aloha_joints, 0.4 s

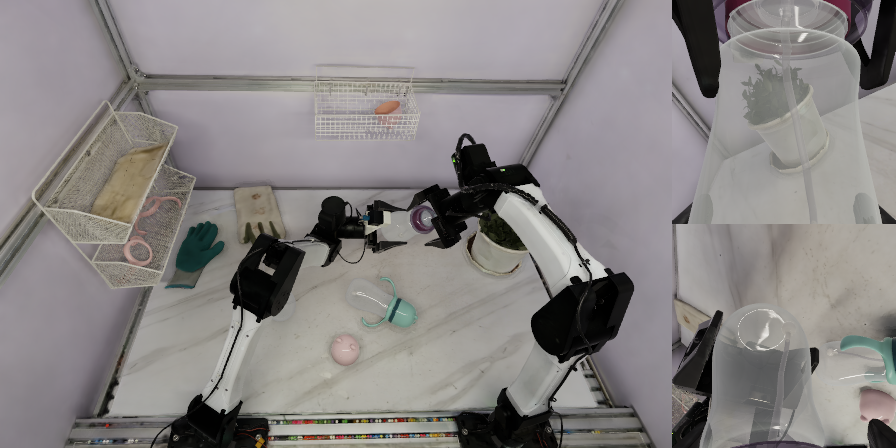R joints 13 102 105 -68 -24 74, 384 -142 241, 27 47 -84, -75 -44 -49, 87. L joints -30 137 91 51 62 22, 429 -111 182, -4 -100 4, -89 1 -46, 78. Camera -143 82 870, 65 -3 -76, -2 -100 2
[-0.526, 2.390, 1.596, 0.896, 1.081, 0.389, 0.84, 0.222, 1.774, 1.828, -1.194, -0.410, 1.290, 0.94]

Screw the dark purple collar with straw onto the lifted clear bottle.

[-0.519, 2.392, 1.570, 0.809, 1.129, 0.315, 0.40, 0.223, 1.756, 1.820, -1.169, -0.391, 1.214, 0.95]
